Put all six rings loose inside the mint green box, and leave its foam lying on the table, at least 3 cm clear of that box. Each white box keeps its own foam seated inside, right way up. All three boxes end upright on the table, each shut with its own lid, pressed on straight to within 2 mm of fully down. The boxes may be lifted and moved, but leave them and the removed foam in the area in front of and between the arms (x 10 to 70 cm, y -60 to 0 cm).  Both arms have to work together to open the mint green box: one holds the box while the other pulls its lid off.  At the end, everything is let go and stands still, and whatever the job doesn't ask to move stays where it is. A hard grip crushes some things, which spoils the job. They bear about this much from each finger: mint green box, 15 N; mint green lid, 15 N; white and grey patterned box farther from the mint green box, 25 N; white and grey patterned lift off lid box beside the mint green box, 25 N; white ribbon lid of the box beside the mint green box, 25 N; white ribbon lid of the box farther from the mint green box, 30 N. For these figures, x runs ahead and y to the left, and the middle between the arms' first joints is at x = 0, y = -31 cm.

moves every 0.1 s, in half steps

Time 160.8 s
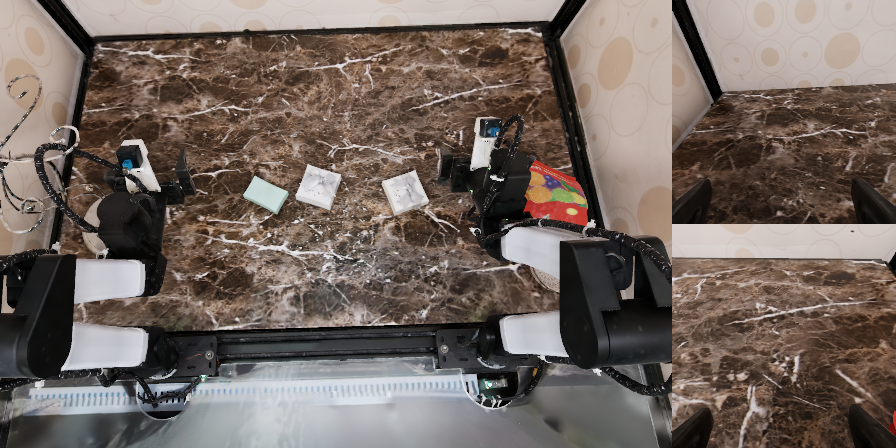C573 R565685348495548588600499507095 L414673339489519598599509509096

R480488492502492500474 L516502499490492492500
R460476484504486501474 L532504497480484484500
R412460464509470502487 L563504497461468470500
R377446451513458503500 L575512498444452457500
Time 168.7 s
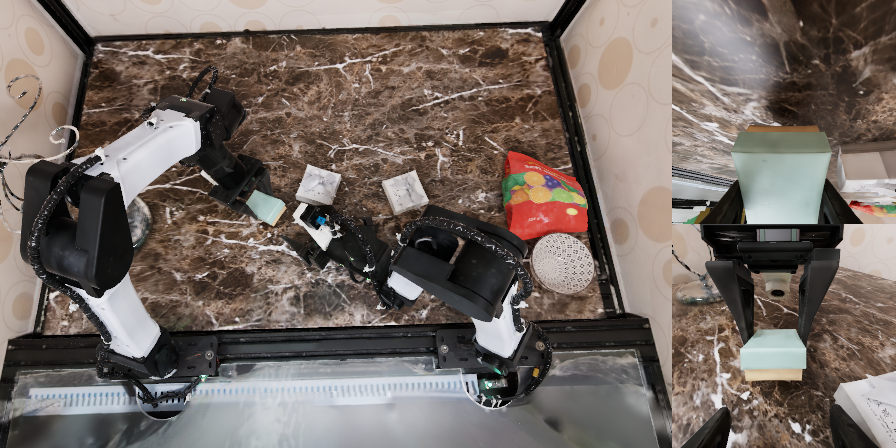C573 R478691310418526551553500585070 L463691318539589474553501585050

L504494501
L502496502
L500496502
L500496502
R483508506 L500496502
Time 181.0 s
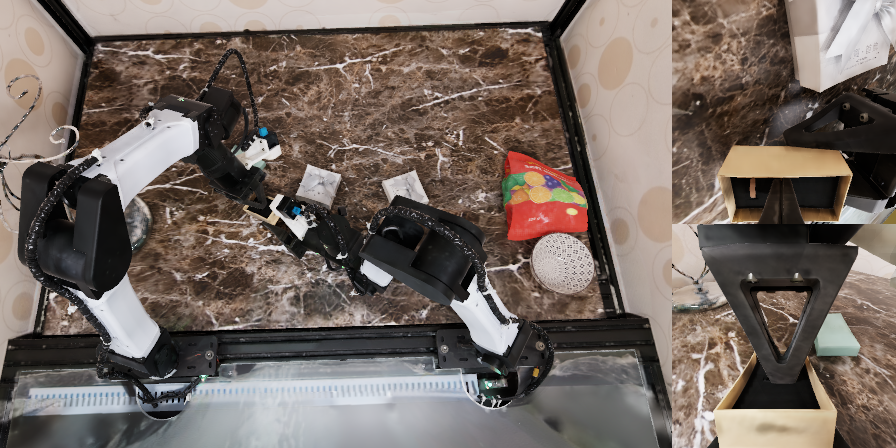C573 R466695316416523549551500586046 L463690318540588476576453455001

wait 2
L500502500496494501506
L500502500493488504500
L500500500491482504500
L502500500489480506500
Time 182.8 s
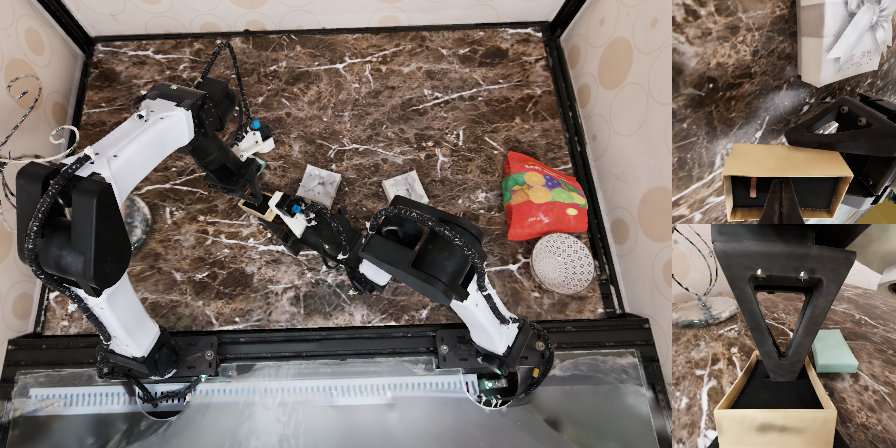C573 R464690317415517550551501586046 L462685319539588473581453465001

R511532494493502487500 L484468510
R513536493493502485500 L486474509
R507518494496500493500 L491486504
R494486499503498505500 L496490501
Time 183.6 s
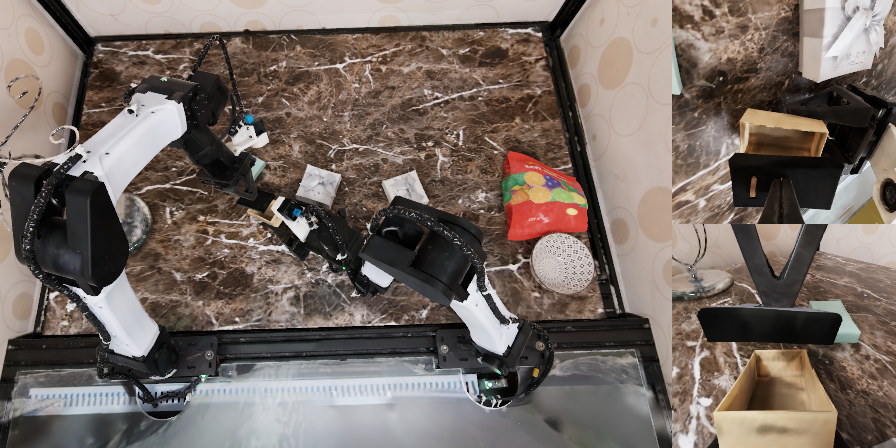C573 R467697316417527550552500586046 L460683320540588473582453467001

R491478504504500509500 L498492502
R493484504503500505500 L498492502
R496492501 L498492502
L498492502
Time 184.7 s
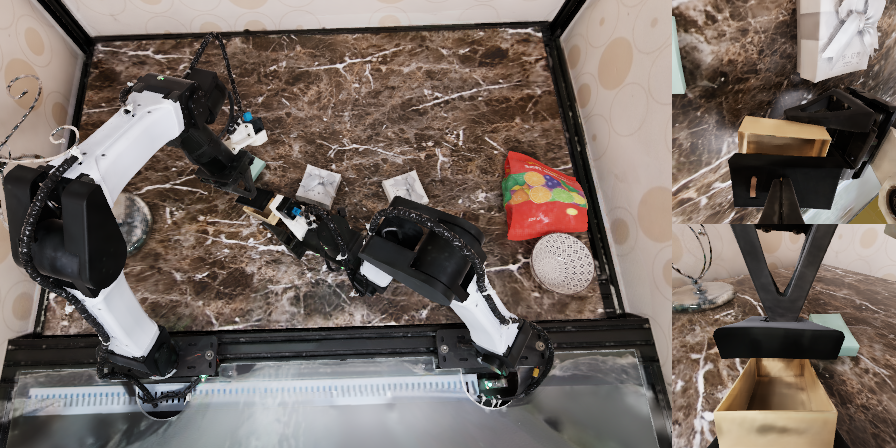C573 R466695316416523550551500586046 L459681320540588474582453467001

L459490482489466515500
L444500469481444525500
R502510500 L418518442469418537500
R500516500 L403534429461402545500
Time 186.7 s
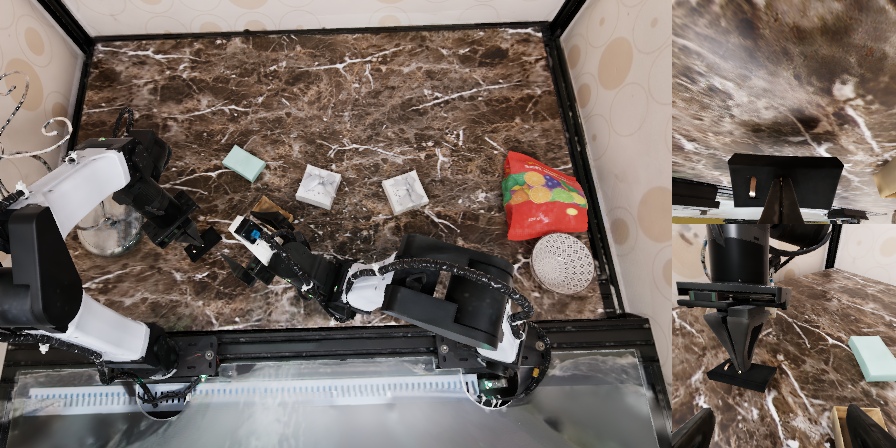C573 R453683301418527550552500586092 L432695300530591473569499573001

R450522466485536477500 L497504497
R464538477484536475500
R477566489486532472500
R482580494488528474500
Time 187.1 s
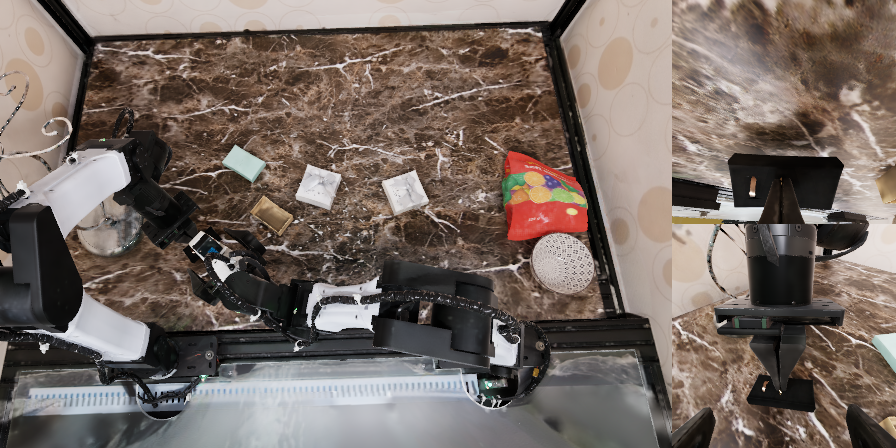C573 R440681293425534557561502579092 L431695300529592473568500573001

R495580505491522479500
R505568513495516485500
R512544516498512490500
R509524514499510494500
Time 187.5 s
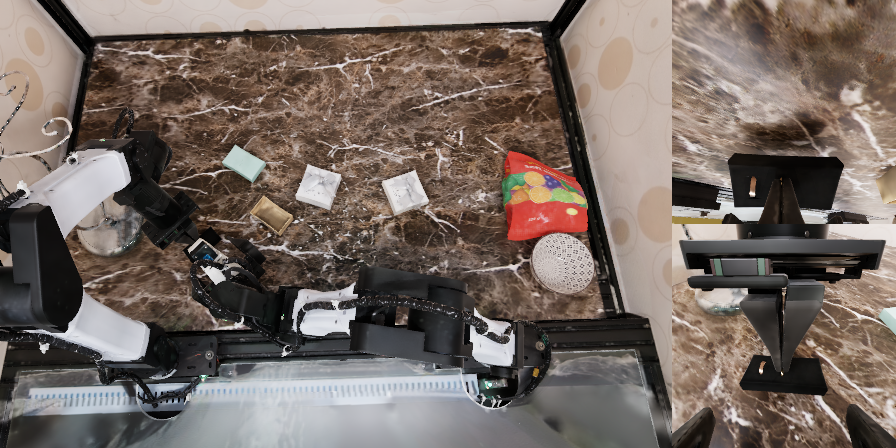C573 R439691292432542560566500575092 L431695300529592473568500573001

R505510513500508498500
R505508513500506498500
R504510511500506498500
R504510511500506498500
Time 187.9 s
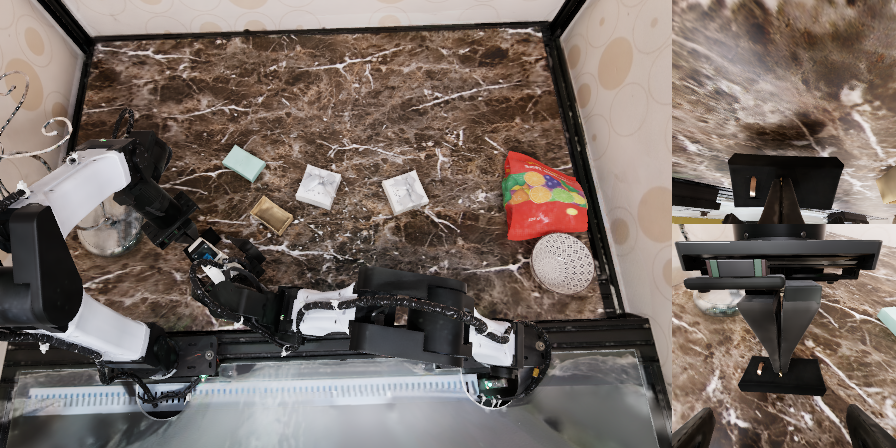C573 R439691293432542561567500574092 L431695300529592473568500573001

R504510511500506498500
R506508509
R505506505
hold
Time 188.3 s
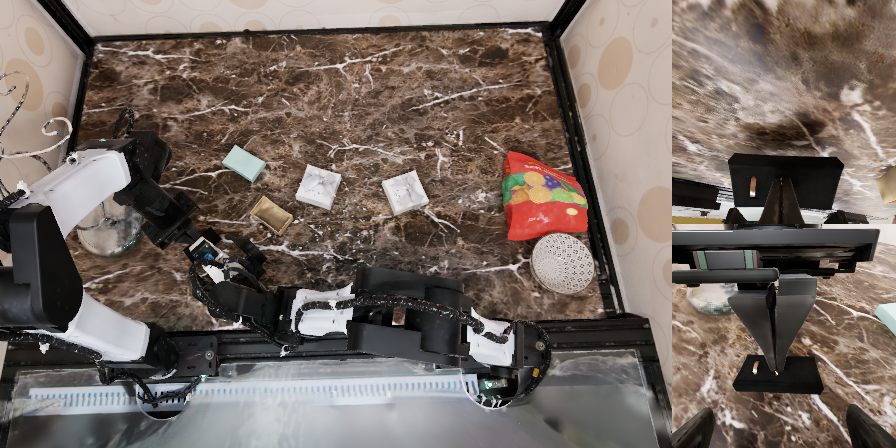C573 R439692293434542562568500573092 L431695300529592473568500573001

hold
hold
R491510506502502498500
R480518512500506498500
R471524519500508498500
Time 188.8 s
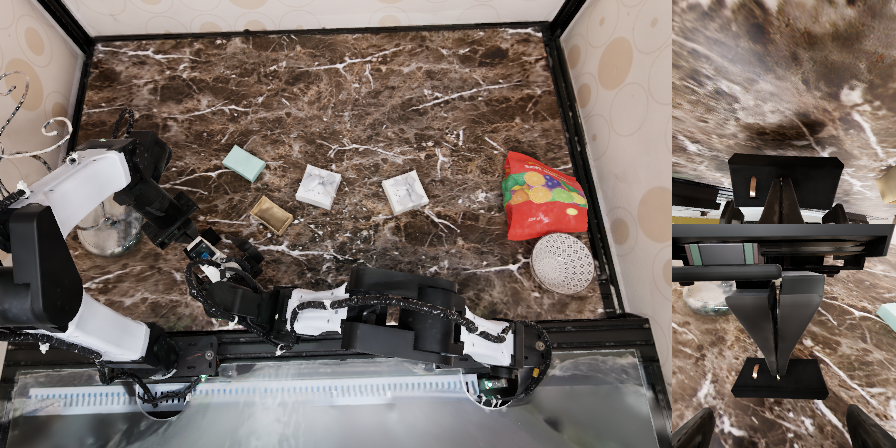C573 R437693294435542563569499572092 L431695300529592473568500573001

R472524522500508500500
R480518523
R485514526
R494506520500502500495
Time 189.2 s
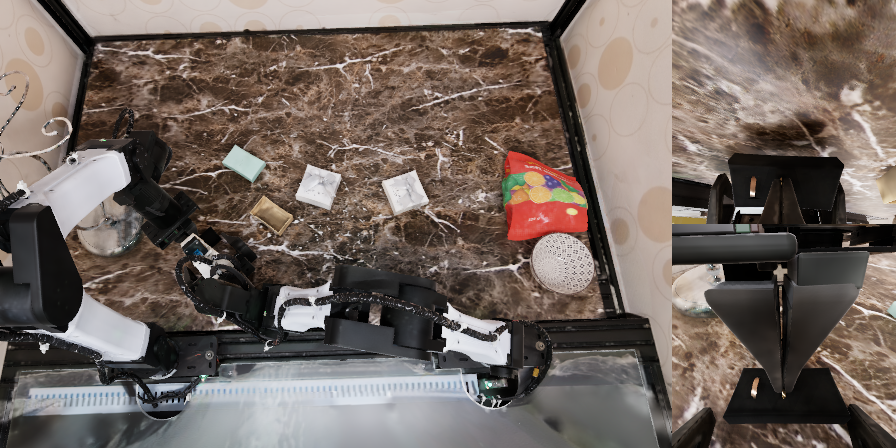C573 R433697297437542565571499570092 L431695300529592473568500573001

R497500513500500500495
R499498504500500500494
R498498502500498500494
R498498500500498500494
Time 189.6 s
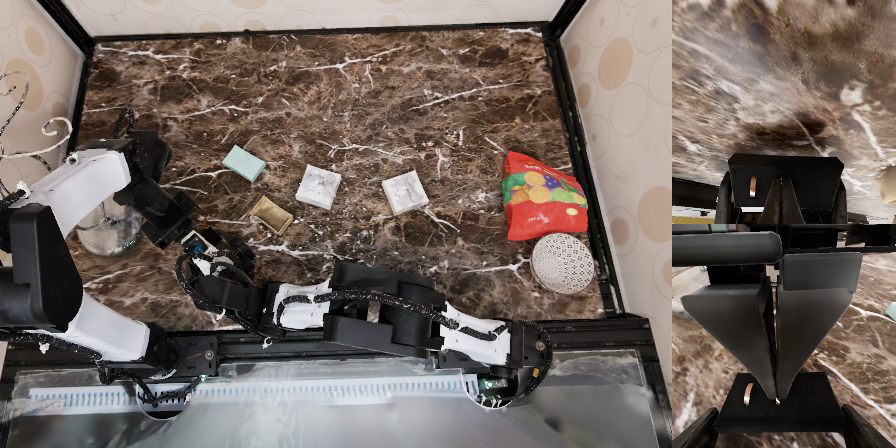C573 R433697298437542565571499570083 L431695300529592473568500573001

R498498500500498500494
R498498500500498500494
R498498500500498500494
R498498500500500500494
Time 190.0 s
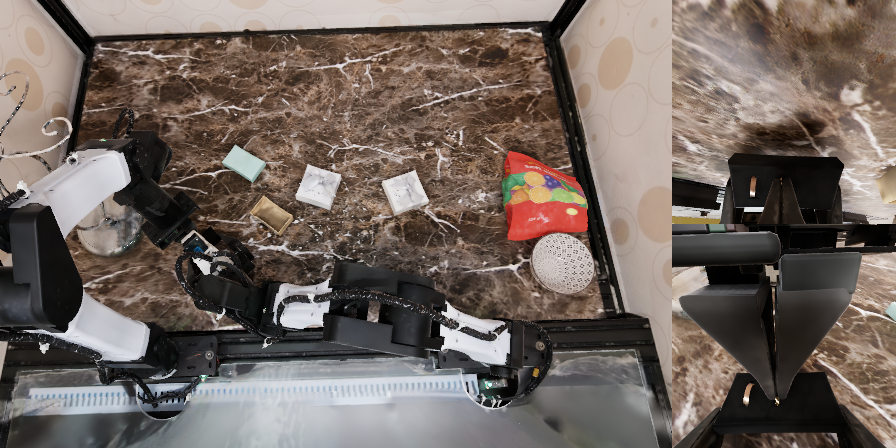C573 R433697298437542565572499570075 L431695300529592473568500573001

R498498500500500500494
R498498500500500500494
R498500500500500500494
R498500498500500500495
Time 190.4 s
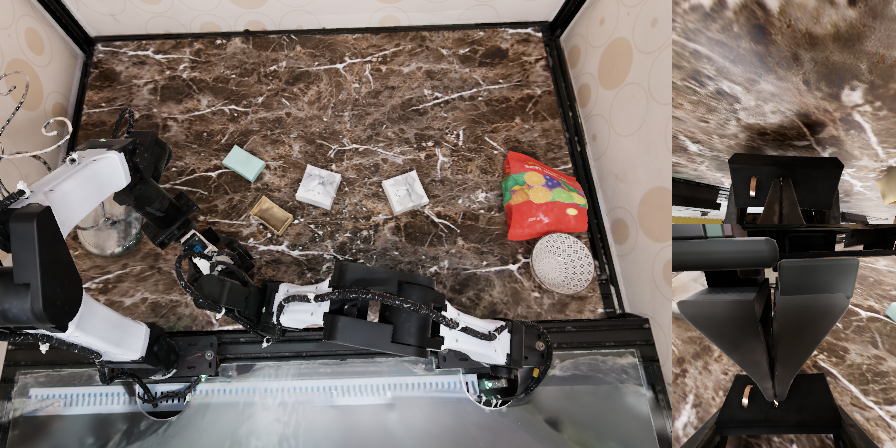C573 R433697298437542565572499570070 L431695300529592473568501573001

R498500498500500500495
hold
R500498498500500500507
R500500498
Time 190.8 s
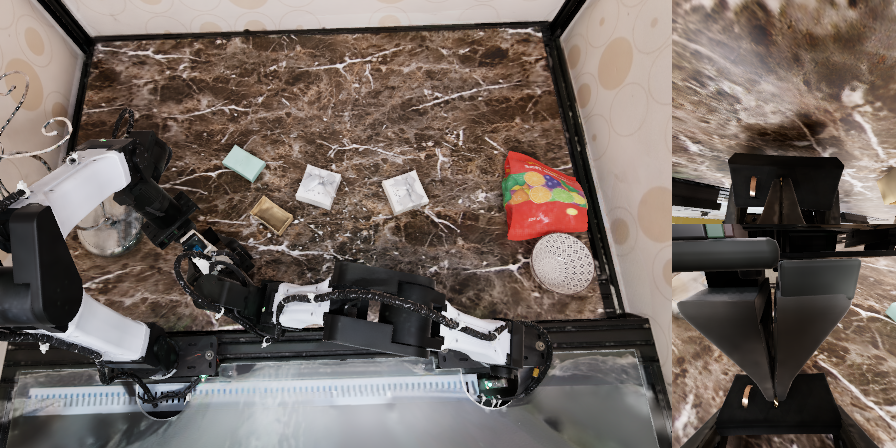C573 R433697298437543565572499570070 L431695300529592473568501573001

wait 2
L497488503
L493478506
L485464516
L476452524
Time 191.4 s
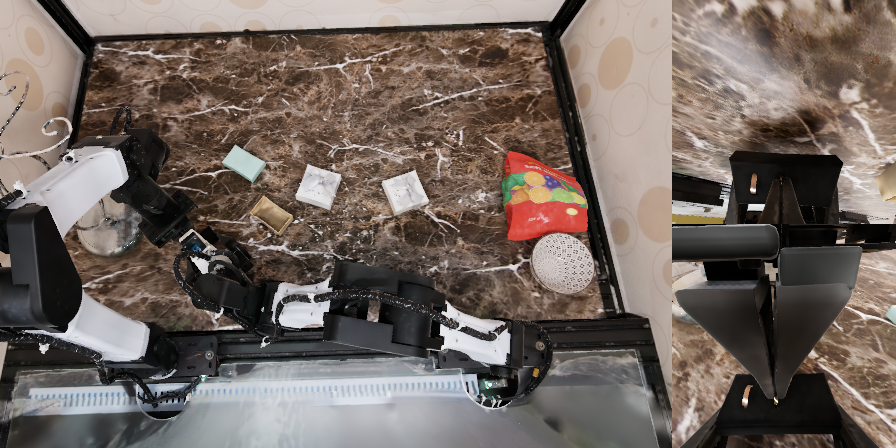C573 R433696298437542565572499570070 L430694300528592472568501573001

R504506499 L481452543501514504500
R504508499 L490458557504528507500
R504506499 L514474565505556515500
R504506499 L536488564505578523500
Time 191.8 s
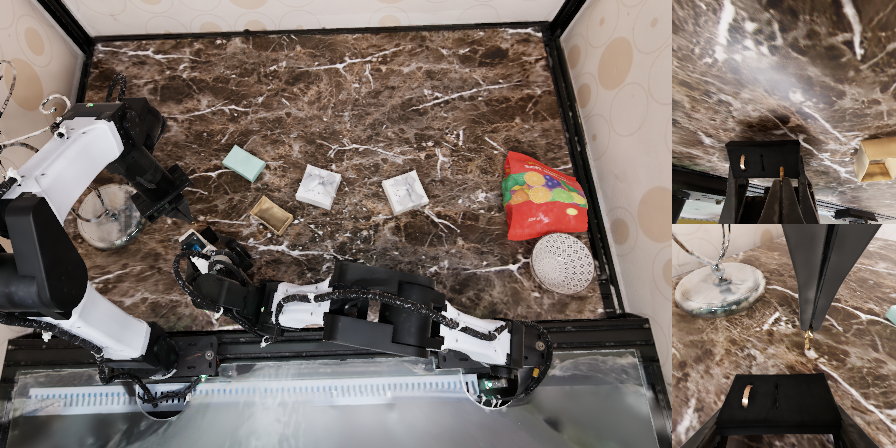C573 R433696298437542565572499570070 L430686311521594474579500562001

R504506499 L557498557510596528500
R504504499 L565504555513604532500
R502504500 L567506543521608530500
R502504500 L568506539527608529500
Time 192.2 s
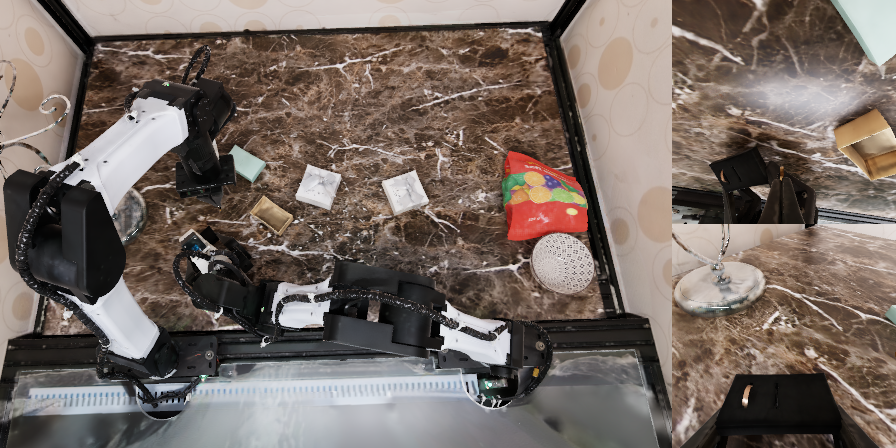C573 R433696298437542565572499570070 L443685317494597478599509513001

R502504500 L567510526530602524500
R502504500 L571512527533598519500
R502504500 L562514521532582514500
L555510517530572508500
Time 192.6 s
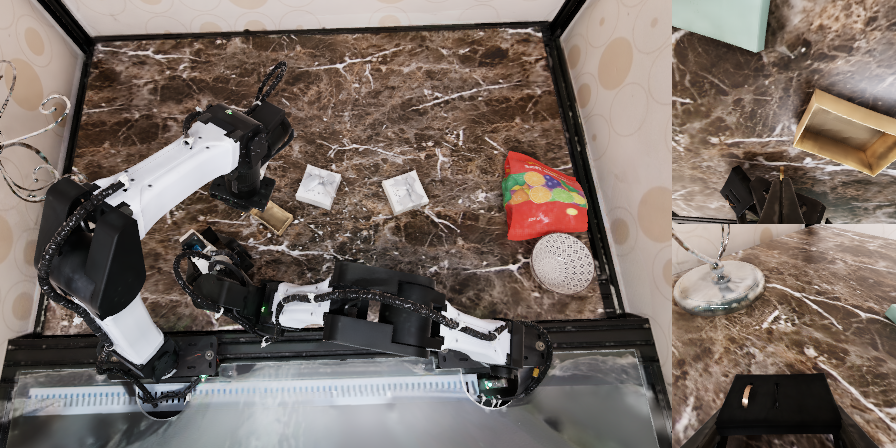C573 R433697298437542565572499570070 L455688316479598494592518465001

L543504521529552502500
L536502523524540499500
L524500527520524498500
L516498527516514499500
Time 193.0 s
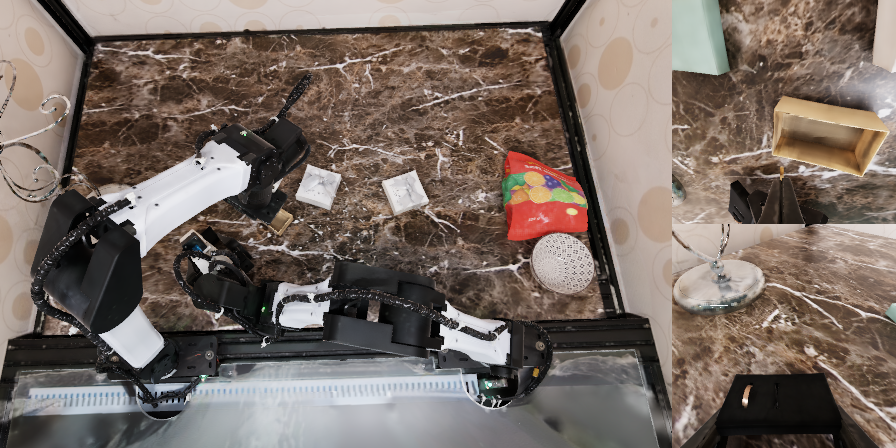C573 R433697298437543565572499570070 L459690316478597505584522450001

L511496524514508497500
L511494520512506497500
L508494519510504498500
L508494519510502498500
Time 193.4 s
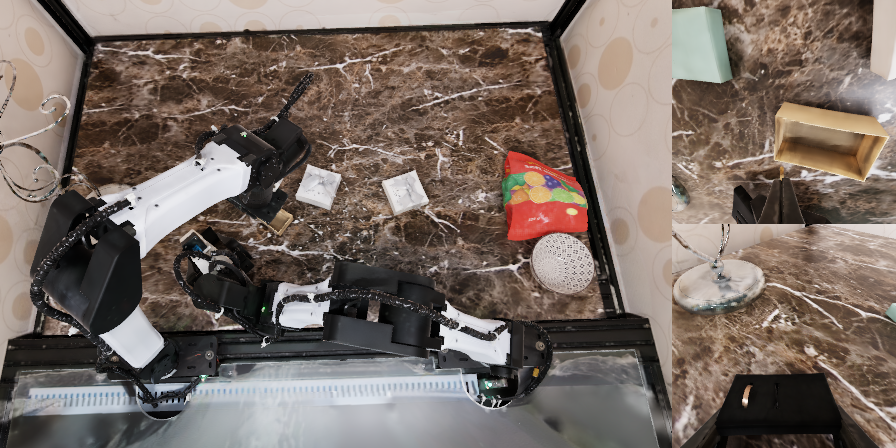C573 R433697298437543565572499570070 L459690317478597508583523449001

L507494515508502498500
L506496511506502499500
L506496507
L503498505
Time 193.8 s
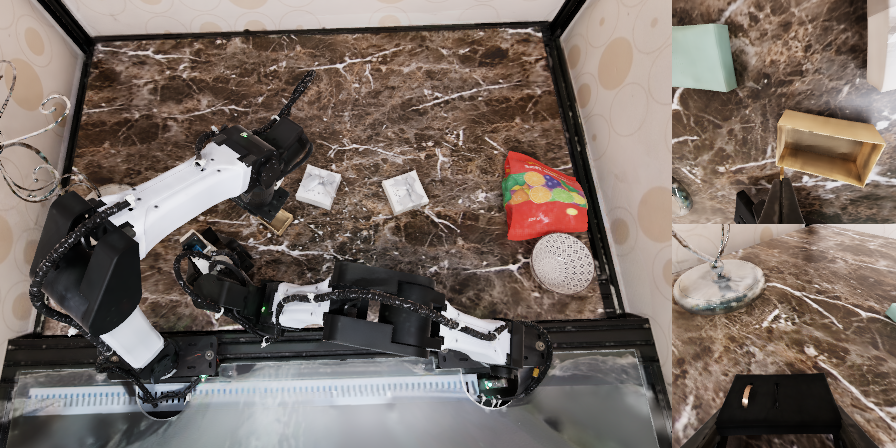C573 R433697298437543565572499570070 L460689318479597511582524448001

hold
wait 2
L502512502502502498500
L502526500500506498500
L502542498500508500500
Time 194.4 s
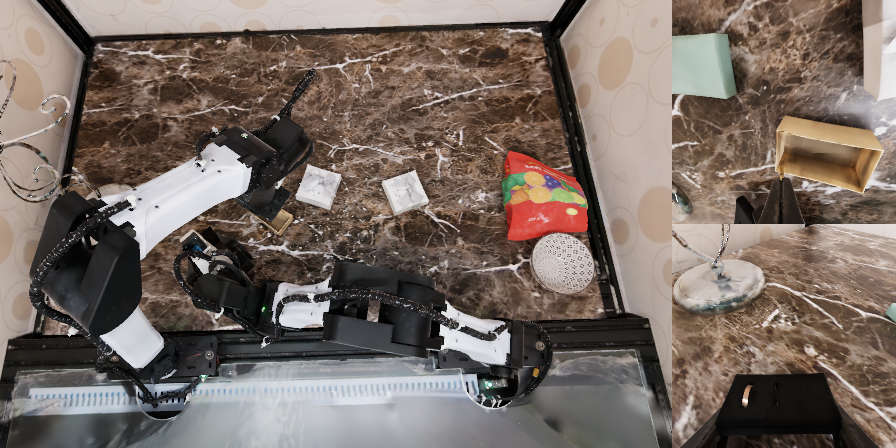C573 R433697298437543565572499570070 L460690319480597512582524447001

L498554492498510500500
L500554492498510500500
L501552494498510500500
L501540496497508503500
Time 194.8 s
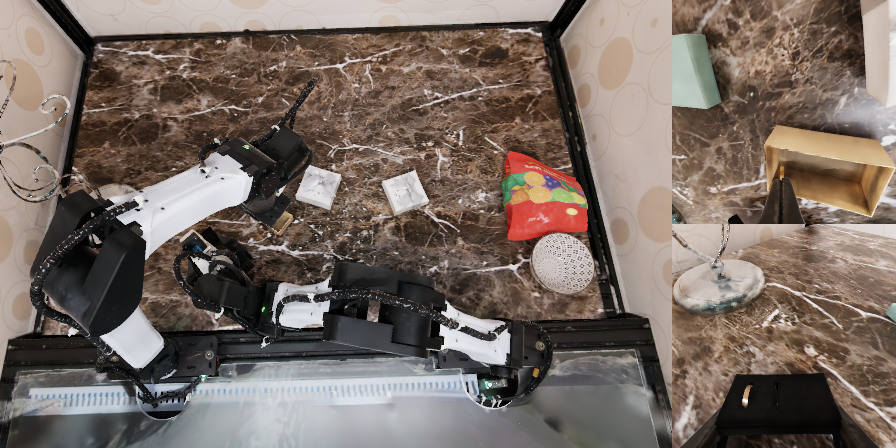C573 R433697298437543565572499570070 L460695318481597514580524444001

L501532496497504503500
L499528494495502503500
L496526491493502504500
L494526489493500506514
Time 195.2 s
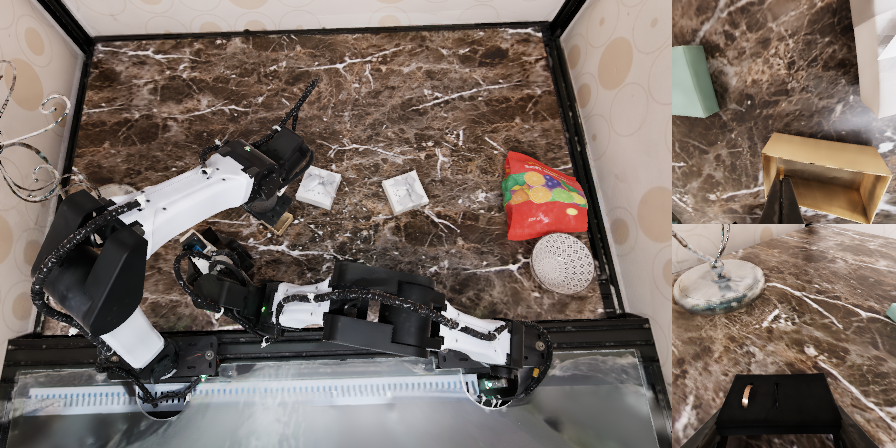C573 R433697298437543565572499570070 L461696319482597516579524443001

L493526487493500506508
L494522489493500504500
L494514491
L497506497
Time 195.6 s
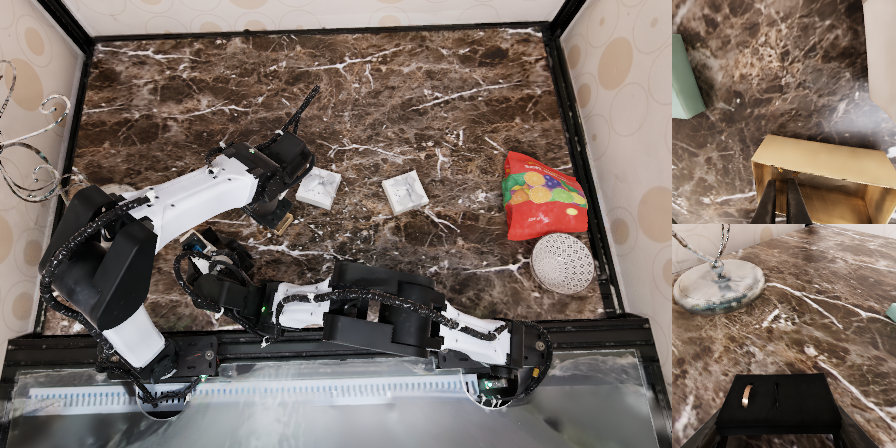C573 R433697298437543565572499570070 L461699318480597513578524442008

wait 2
L503480495
L507460492
L497446495496490499500
L488434503495478497500
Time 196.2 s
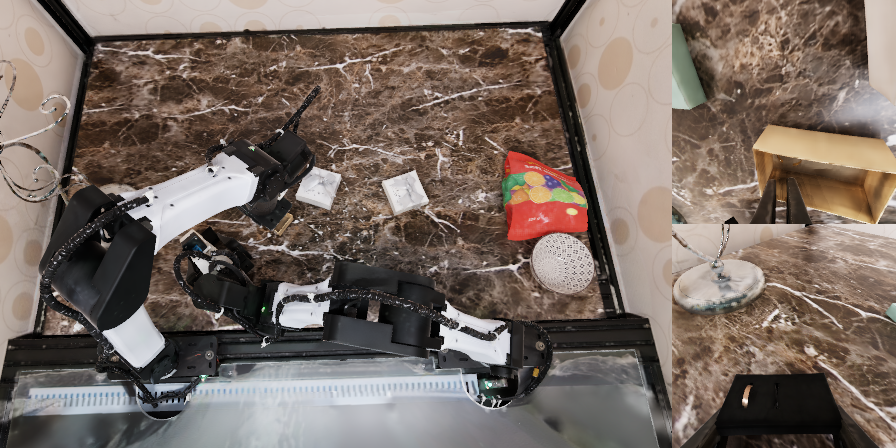C573 R433697298437543565572499570070 L460697317479597511578524442008

L463442508490450494500
L436456508482428494500
L405466494474404491506
L391476477467390489506
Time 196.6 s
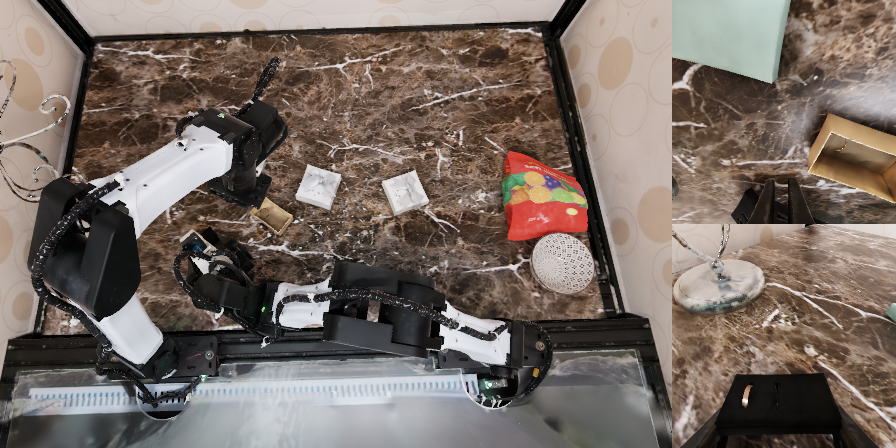C573 R433697298437543565572499570070 L449690321481598497594518472011

L395482451462384484500
L409482438462382477500
L426480422468386474500
L435478408469392472500
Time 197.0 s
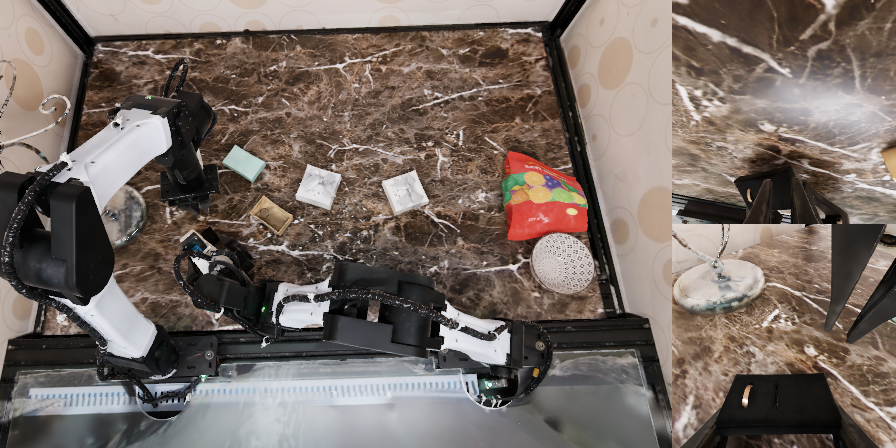C573 R433697298437543565572499570070 L431691314498596474596509528013

L459470413478406472500
L479466431486418474500
L498476443491434477500
L507486445493444479500
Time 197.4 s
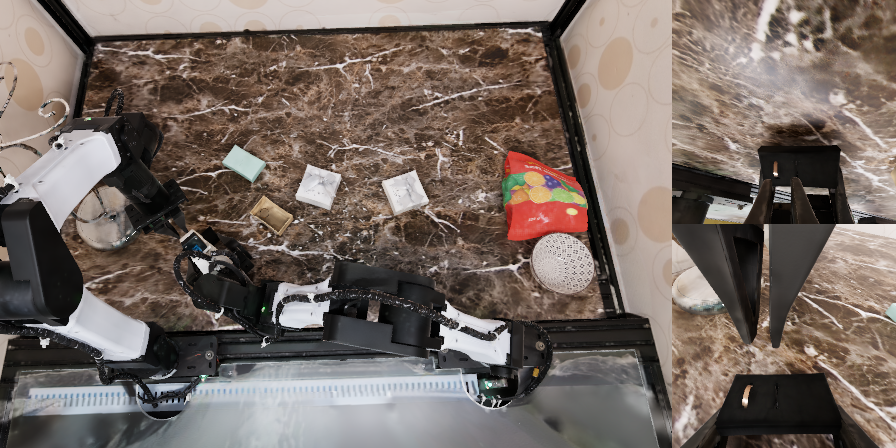C573 R433697298437543565572499570070 L424690302520593470578504563013

L511498459497462484500
L513508477500476490500
L515504495503488493500
L511496502503492495500
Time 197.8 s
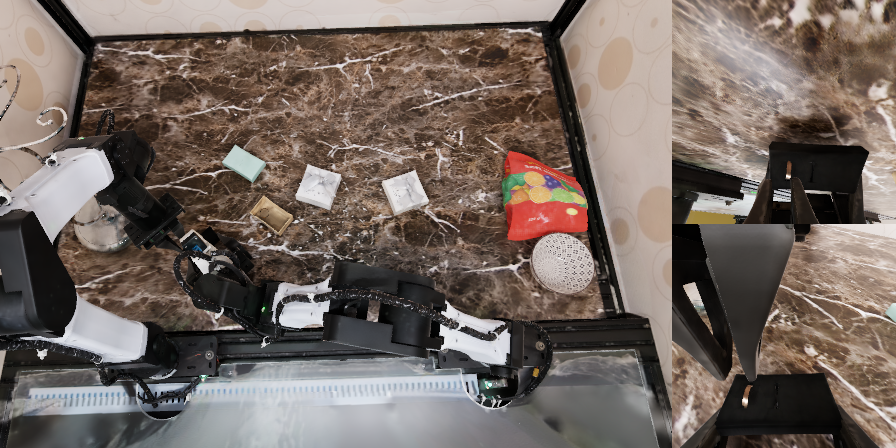C573 R433697298437543565572499570070 L425692298526592470571503571013

L509490504503492495500
L506488501501494496500
L508488498501494496500
L507488496501494496500
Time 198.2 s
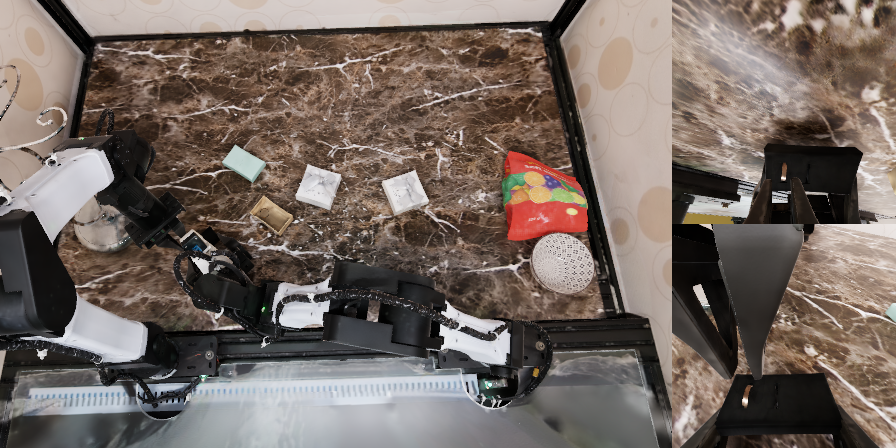C573 R433697298437543565572499570070 L425692298527592472570501571013

L505488497
L503490495
L503494495
L501496494
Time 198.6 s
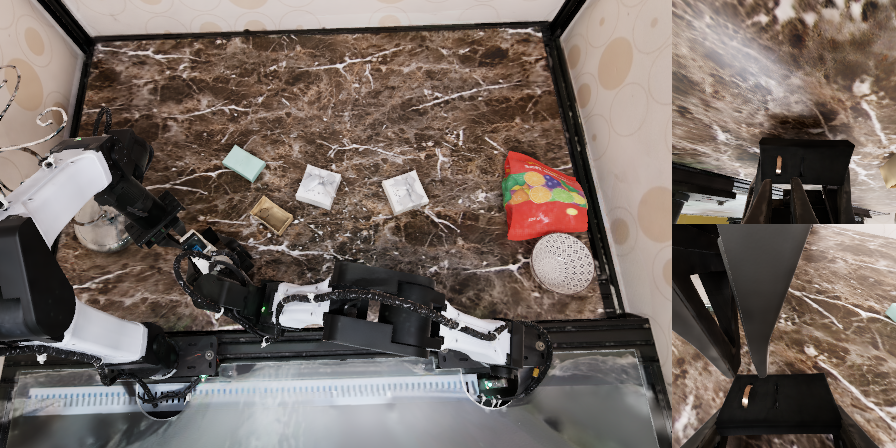C573 R433697298437543565572499570070 L426691299529592474569499573013

L499498494
L499498494
hold
hold
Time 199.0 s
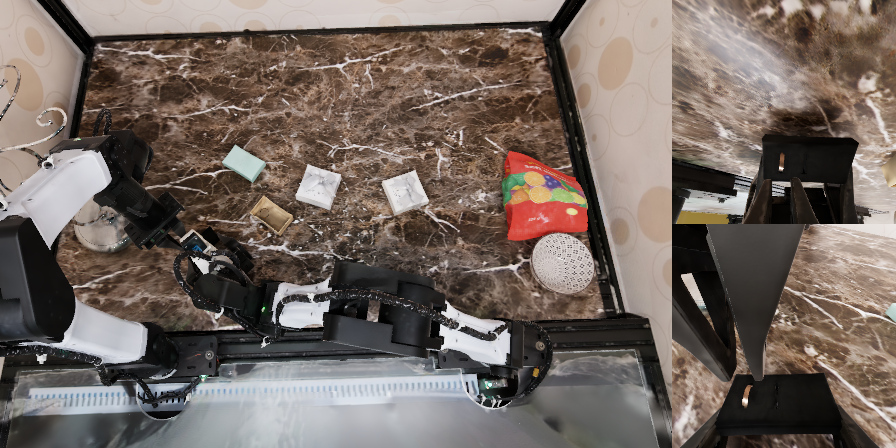C573 R433697298437543565572499570070 L426691298529592472568500573013

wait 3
L502510500500510502500
L503518497500520502500
L507528492500518502500
L507536492500516502500
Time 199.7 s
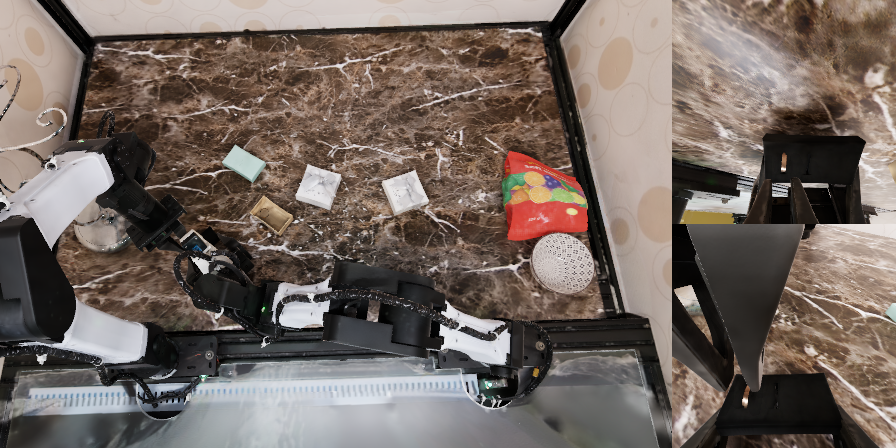C573 R433697298437543565572499570070 L427692296529591471571500571013

L504530499500510502500
L502522508502508502500
L500516510502508502500
L500516508502508502500
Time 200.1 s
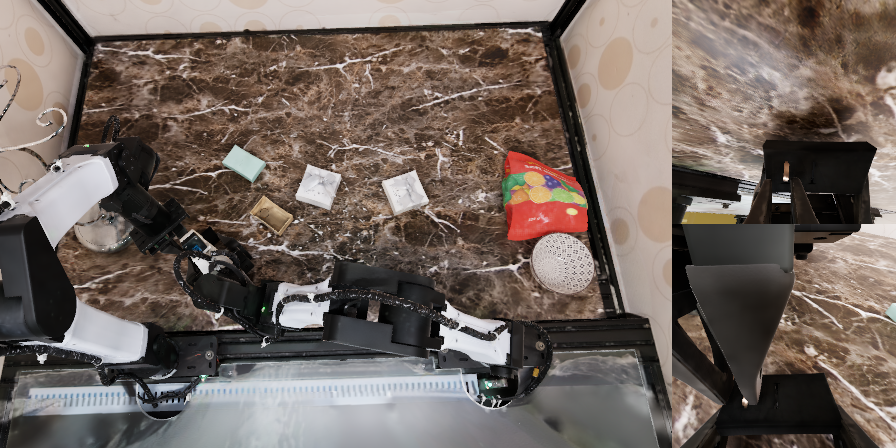C573 R433697298437543565572499570070 L427693296529591471571500570013

L500514508500508502500
L499514506500508502500
L499512506500506502495
L497506507502504502495
